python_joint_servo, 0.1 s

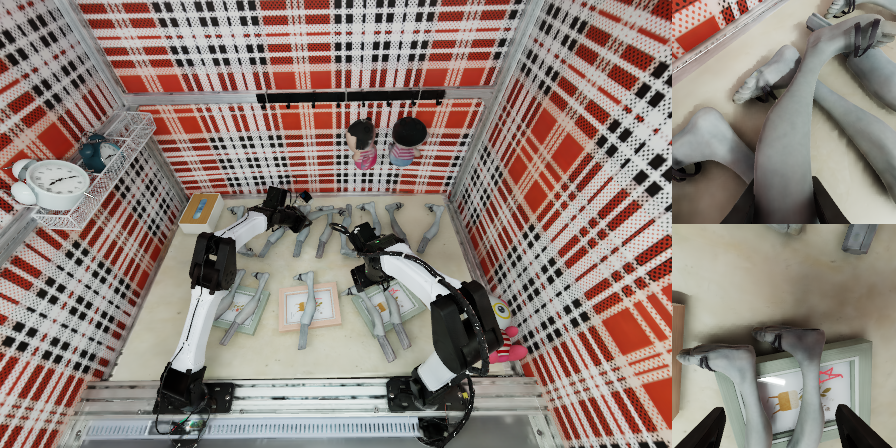R joints 27 90 65 -54 7 6, 292 -187 100, 22 -3 -98, 31 -94 10, 80. L joints -18 148 121 -22 23 23, 590 39 35, 45 -57 -69, -77 -64 2, 31. Camera -128 -83 876, 64 1 -77, -1 -100 -2
right.servo_j([0.463, 1.565, 1.126, -0.941, 0.123, 0.103])
right.gripper.move(0.080)
left.servo_j([-0.312, 2.578, 2.112, -0.381, 0.410, 0.398])
left.gripper.move(0.031)

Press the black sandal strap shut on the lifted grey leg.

right.servo_j([0.292, 1.615, 1.299, -0.811, -0.322, 0.177])
left.servo_j([-0.310, 2.477, 2.180, -0.627, 0.436, 0.355])
left.gripper.move(0.019)
